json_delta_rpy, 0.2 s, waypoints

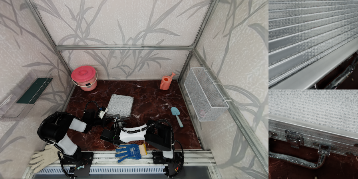R 212 30 75, 79 1 -61, 6 -100 6, 43. L 272 116 21, 38 -78 -50, -60 -62 51, 12. Camera -123 -73 886, 64 -1 -77, -1 -100 0

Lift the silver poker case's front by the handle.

{"right": {"position": {"x": 8.7, "y": -3.8, "z": 16.3}, "rotation": {"roll": 2.4, "pitch": -3.2, "yaw": -1.2}, "grip": 0.44}, "left": {"position": {"x": 5.7, "y": -18.2, "z": 17.3}, "rotation": {"roll": -2.4, "pitch": -3.4, "yaw": 4.6}, "grip": 0.00}}
